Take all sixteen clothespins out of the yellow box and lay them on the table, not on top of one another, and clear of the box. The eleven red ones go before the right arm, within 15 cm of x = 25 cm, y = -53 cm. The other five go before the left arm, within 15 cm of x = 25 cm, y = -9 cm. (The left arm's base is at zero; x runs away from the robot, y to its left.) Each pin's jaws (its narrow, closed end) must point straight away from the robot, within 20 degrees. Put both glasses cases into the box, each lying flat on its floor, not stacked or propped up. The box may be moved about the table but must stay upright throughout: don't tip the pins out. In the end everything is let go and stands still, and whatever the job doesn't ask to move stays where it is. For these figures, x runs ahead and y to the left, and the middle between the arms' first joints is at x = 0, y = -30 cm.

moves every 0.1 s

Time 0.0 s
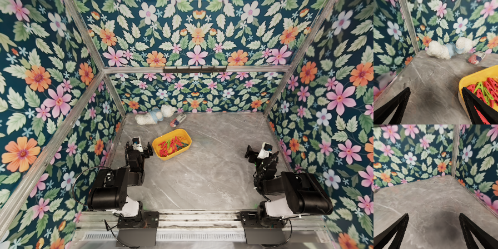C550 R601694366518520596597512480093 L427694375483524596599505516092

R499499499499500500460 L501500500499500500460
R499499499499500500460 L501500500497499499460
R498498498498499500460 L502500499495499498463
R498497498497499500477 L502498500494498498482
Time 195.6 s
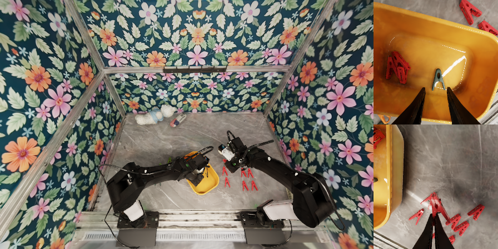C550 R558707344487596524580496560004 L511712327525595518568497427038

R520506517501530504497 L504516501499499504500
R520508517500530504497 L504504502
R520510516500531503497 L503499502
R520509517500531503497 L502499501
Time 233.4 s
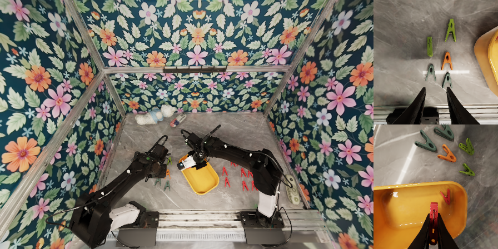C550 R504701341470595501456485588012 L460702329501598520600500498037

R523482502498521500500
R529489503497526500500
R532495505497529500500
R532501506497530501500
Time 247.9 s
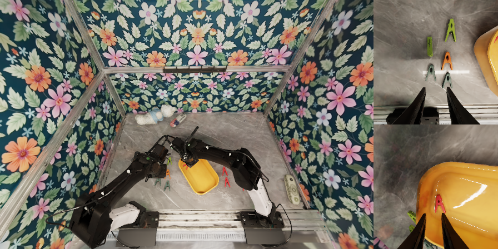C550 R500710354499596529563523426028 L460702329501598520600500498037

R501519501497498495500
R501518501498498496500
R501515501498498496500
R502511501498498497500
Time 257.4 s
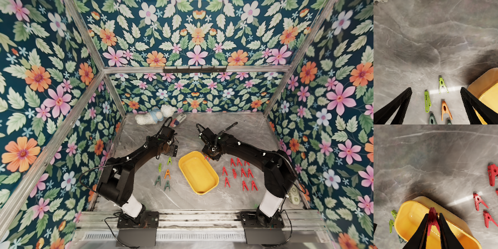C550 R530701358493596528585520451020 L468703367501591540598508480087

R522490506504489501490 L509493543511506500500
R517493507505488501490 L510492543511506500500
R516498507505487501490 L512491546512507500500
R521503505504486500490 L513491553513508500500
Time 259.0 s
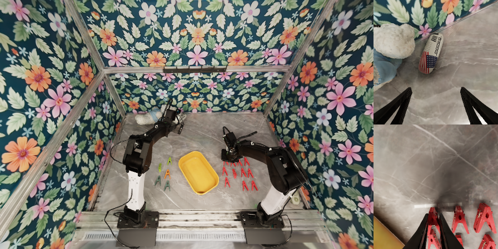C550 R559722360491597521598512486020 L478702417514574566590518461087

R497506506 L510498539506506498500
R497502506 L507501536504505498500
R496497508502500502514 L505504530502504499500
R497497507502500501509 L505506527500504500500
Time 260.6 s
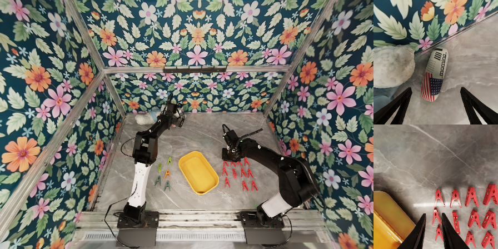C550 R557708355493597523599510489029 L480706434517573566588519456087

R505487481497503493500 L500497502
R504487481498502494500 L500498501
R504487483499502494500
R504488486500502495500
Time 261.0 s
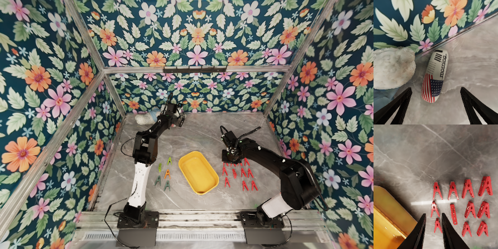C550 R557706351498598520599505489029 L480705434518572567588519456087

R504488488500502496500
R504488489500502496500
R503488489500502496500
R502487489500502496500
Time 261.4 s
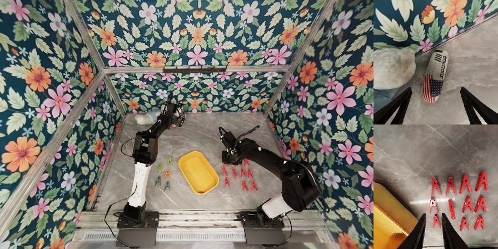C550 R557705348500598519599502489029 L480705434518572567588519456087

R503489491501502497500
R504490493501502498500
R504492495502502498500
R503493495
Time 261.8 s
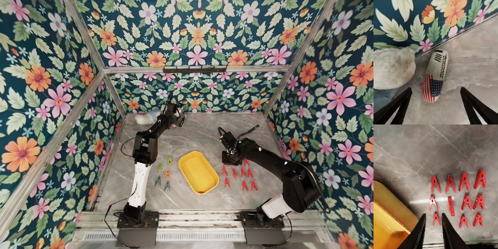C550 R557704347501598518599501488029 L480705434518572567588519456087

R503493496
R502493496
R502494496
R502497497
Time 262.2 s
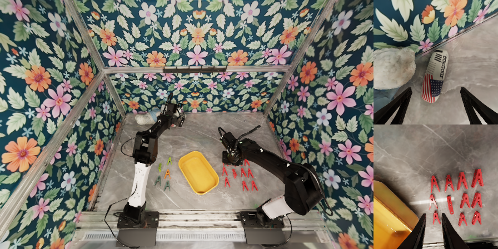C550 R558702347503598520599500487029 L480705434518572567588519456087

R502500498
hold
hold
hold
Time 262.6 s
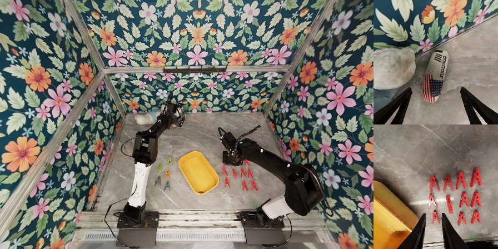C550 R558702346503598520599499487029 L480705434518572567588519456087

R507499497500500499540 L498507500499500500500
R514496495500501498540 L496514500498500500500
R528498490501501496533 L494521501497501501500
R539501486501501494512 L493527502496501501500
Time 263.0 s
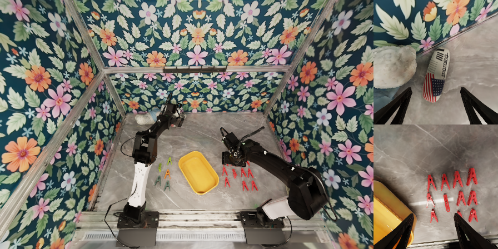C550 R562701344505598522599499485077 L479706435517573567588519457087

R542504485500501492506 L495531502496502501500
R542504486500500492500 L498533503495502501500
R542503487501499491500 L500530505496502501500
R543503487501499492500 L501525507497502500500
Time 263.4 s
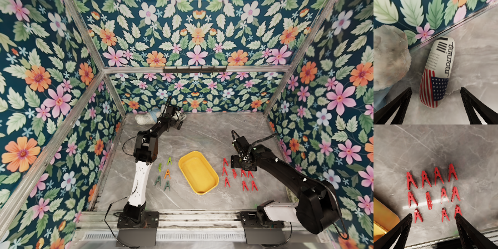C550 R575701340512597523598492482080 L477716435516576563588518456087

R543502487501499491500 L502520508498502500500
R543501486501498491500 L503517507498502500500
R538502487500498492500 L503515506
R539502487500497492500 L504516504497501500500
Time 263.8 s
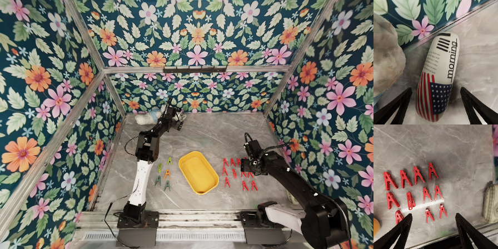C550 R588700335519595526597486479080 L477721437516577562588518455087

R540502487499497491500 L503518502496501500500
R530503490499497493500 L503514501497501500500
R528502491499496493500 L503513499497501500500
R530502491499496493500 L502512498497501500500
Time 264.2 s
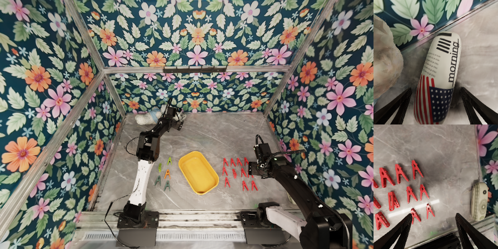C550 R598700331525593525595480478080 L477721438516577562588518455087

R535502489500497493500 L502513497497501500460
R536501490500497493500 L502514497497501500460
R532501493500496493500 L502513498497501500476
R531502494500495494500 L502513498497501500486
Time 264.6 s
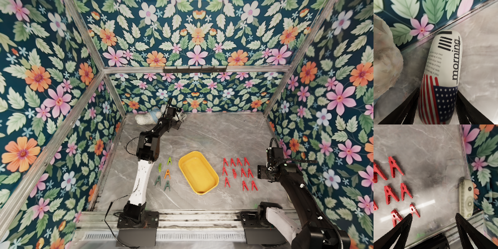C550 R608700327531592525594475475080 L477722438516577562588518455059

R529502495500495494500 L502513497497501500486
R529501495501495494500 L502513496496501500486
R526501497502494495500 L502513496496501500490
R526501498502494496500 L501512495496501500490
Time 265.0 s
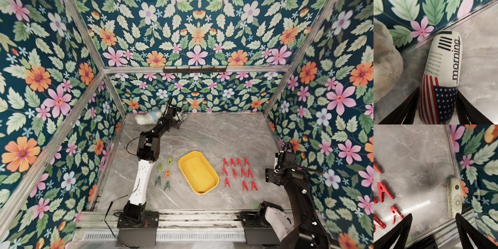C550 R618700323538589524591469474080 L477722439516576562588518455059

R525501499502494496500 L501504493497501500490
R525500500502494496500 L502496492498501500490
R526501500502494495500 L502482490499501500490
R527500500503494495500 L503467488500501499490
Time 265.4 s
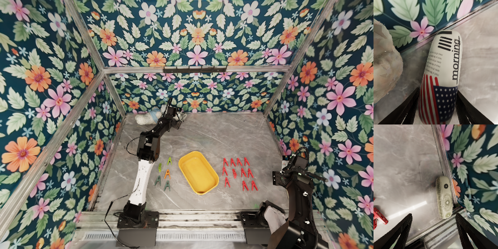C550 R628700318542588523589464473080 L477722439516577562587518455059

R527500501503493495500 L502460484501500499490
R528499501503493495500 L502452483503500499490
R529499502503493494500 L501450484506500499490
R529499501503493494500 L503450488509500498490
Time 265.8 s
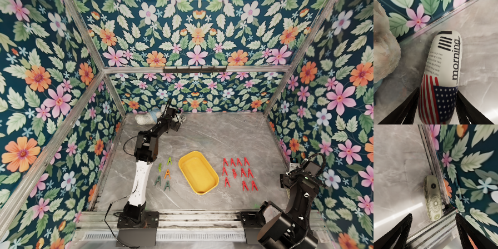C550 R637699315547585524587460472080 L476721431516581557587516453059

R521500504503493496500 L505450497511500497490
R519502505502493497500 L507449502513500497490
R517504506502493498500 L508449505514499497490
R518505504502495499500 L508448504514499496490
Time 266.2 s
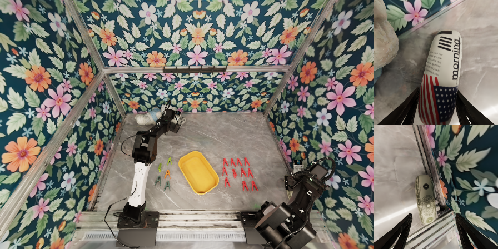C550 R643700314548585524587458474080 L475721427516581556587516453059

R517504504502496499500 L508447505514499496490
R512502506503495499500 L508447508515499496490
R509503507502495499500 L507446509515499496490
R507504507502496500500 L507445509515499496490
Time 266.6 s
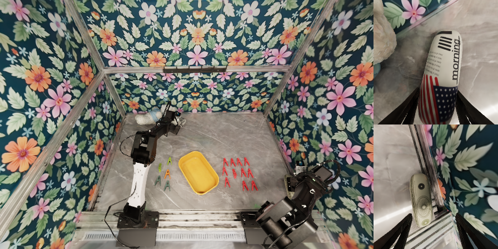C550 R646702313547585524588458476080 L475721424516581556587516453059

R506507506501497502500 L508444508515499496490
R506508505501497503500 L508444508516499496490
R506507505501497502500 L508444509516499496490
R506503506502497501500 L508444512516498496490
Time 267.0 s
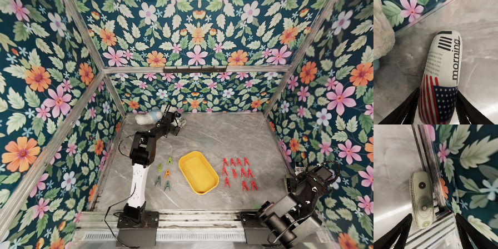C550 R646705312544587522589461477080 L476720422517581557586516452059

R506499507503497499500 L507444515516498496490
R505498507503498499500 L507445515515498496490
R505497507503498499500 L506446514515498496490
R505498507503498499500 L506446514514498496490
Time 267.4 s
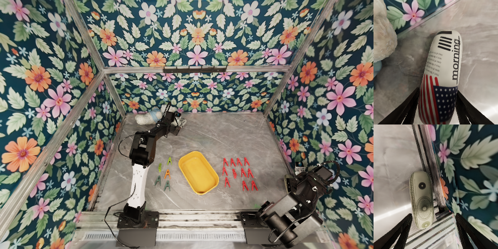C550 R646705313544587522589461478080 L476718423517579559587516453059

R505498507503498499500 L505449514514498497490
R504498506503498499500 L504459512511499498490
R504497504 L502475508507499499490
R503498503 L500491503
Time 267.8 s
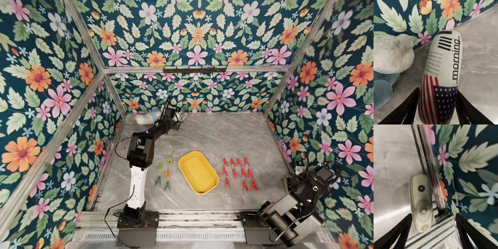C550 R647705314544586524589461478080 L478706426519571568588519456059

R501498502
L499503500
L500503500
L500503500
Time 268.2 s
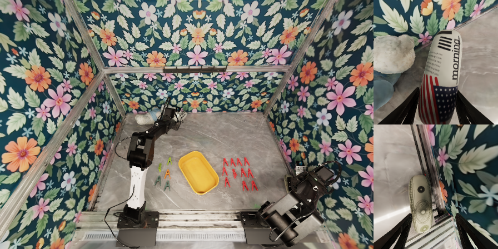C550 R647705314544586525589461478080 L478706426518571568588519456059

L500503500
L500502500
L500502500
L500503500
L500502500
L500502500
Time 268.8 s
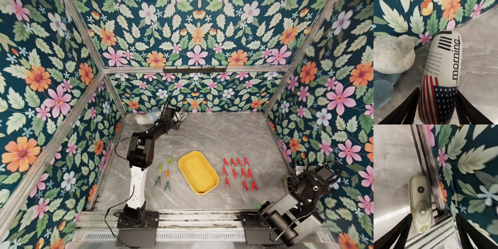C550 R647704314544586525589461478080 L478706426518571568588519456059

L500503500
L500503499
L500503500
L500503500
L500503500
L500503500
L501496497
L501488495499498500490
L504476486498495500490
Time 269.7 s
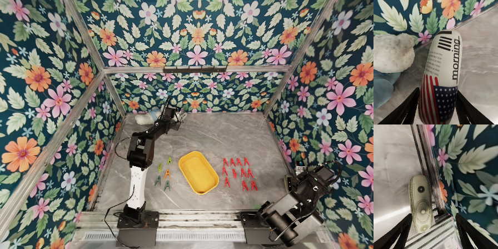C550 R647704314544586525589461478080 L478706426518572567588519456059

L508462478498492499490
L511458468499488498490
L512455461500485498490
L509464456499483498490
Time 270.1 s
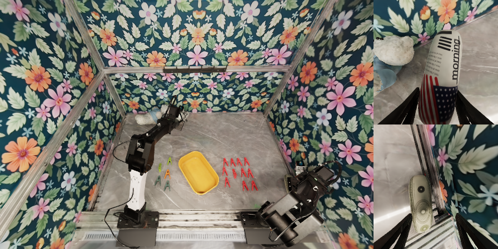C550 R647704314544586525589461478080 L484696417513574567591517463059

L501482465497485499490
L498493464495484499490
L497496461494482500490
L498492456494481500490
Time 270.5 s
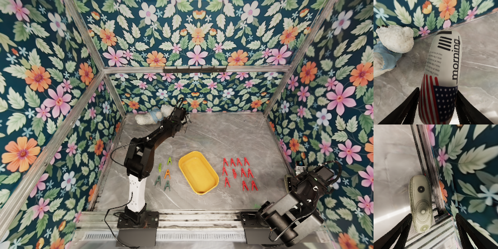C550 R647704314544586525589461478080 L487694409506576565595515473059

L503488452496481499490
L504489451497481498490
L500494450496479499490
L498500451496478499490
